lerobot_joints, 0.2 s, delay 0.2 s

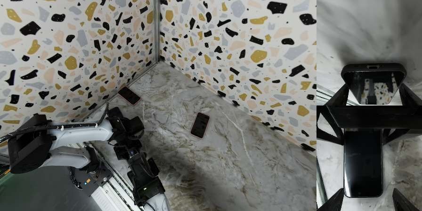R joints 72 111 71 -22 -2 -2, 143 125 47, 14 45 -88, 96 -27 1, 73. L joints -16 77 33 -46 15 -90, 158 216 21, -7 -25 -97, 96 -28 1, 74. Camera 120 2 769, 38 35 -86, 67 -74 0
{"right_j1.pos": 71.9, "right_j2.pos": 111.0, "right_j3.pos": 70.9, "right_j4.pos": -22.0, "right_j5.pos": -2.3, "right_j6.pos": -2.4, "right_grip.pos": 79, "left_j1.pos": -15.5, "left_j2.pos": 77.0, "left_j3.pos": 32.6, "left_j4.pos": -46.3, "left_j5.pos": 14.5, "left_j6.pos": -89.5, "left_grip.pos": 79}

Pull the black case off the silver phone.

{"right_j1.pos": 72.5, "right_j2.pos": 112.7, "right_j3.pos": 70.0, "right_j4.pos": -20.1, "right_j5.pos": -2.0, "right_j6.pos": -1.6, "right_grip.pos": 78, "left_j1.pos": -16.3, "left_j2.pos": 78.2, "left_j3.pos": 30.0, "left_j4.pos": -42.1, "left_j5.pos": 14.4, "left_j6.pos": -89.8, "left_grip.pos": 64}
